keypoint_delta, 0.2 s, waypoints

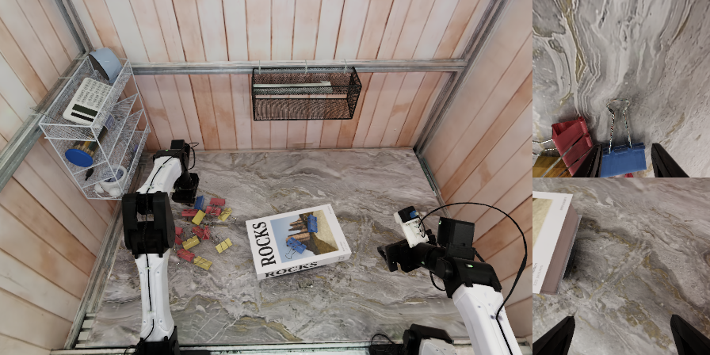R 346 736 375, -25 72 65, 93 1 36, 88. L -269 853 613, 1 99 16, 9 -16 98, 42. Camera 886, 0 77 64, 100 1 0

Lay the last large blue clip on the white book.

R501500500496499499504500502 L501515499501502492500499501
